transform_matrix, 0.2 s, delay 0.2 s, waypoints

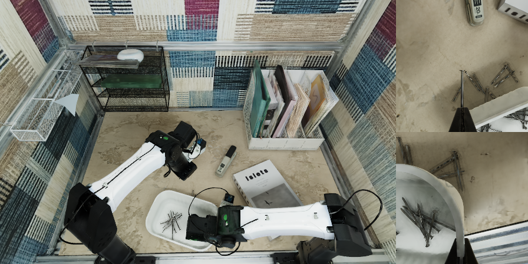R 90 -4 99, 28 4 -96, -34 -93 -13, 5. L 278 95 162, 16 -22 -96, -73 -68 3, 2. Camera -112 62 886, 62 -2 -78, -2 -100 0
right matrix: 0.900 -0.338 0.277 0.090 -0.362 -0.932 0.038 -0.004 0.245 -0.134 -0.960 0.099; gripper: 0.005
left matrix: 0.659 -0.735 0.161 0.278 -0.702 -0.678 -0.217 0.095 0.269 0.031 -0.963 0.162; gripper: 0.002

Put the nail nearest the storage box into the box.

right matrix: 0.901 -0.338 0.273 0.090 -0.360 -0.932 0.035 -0.003 0.243 -0.130 -0.961 0.099; gripper: 0.000
left matrix: 0.683 -0.712 0.163 0.139 -0.689 -0.702 -0.182 0.145 0.244 0.012 -0.970 0.172; gripper: 0.000
